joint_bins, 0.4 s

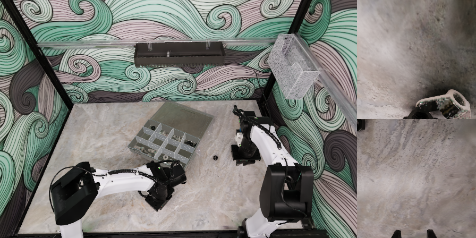R joints -2 92 72 -71 0 -1, 272 -317 116, -1 1 -100, -3 -100 -1, 25. L joints -61 109 70 -52 0 -111, 153 11 20, -1 1 -100, 76 -65 -1, 22. Camera -131 -66 881, 65 0 -76, -2 -100 -2

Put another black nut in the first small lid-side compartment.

128 128 128 128 128 128 66 128 120 155 95 128 128 0
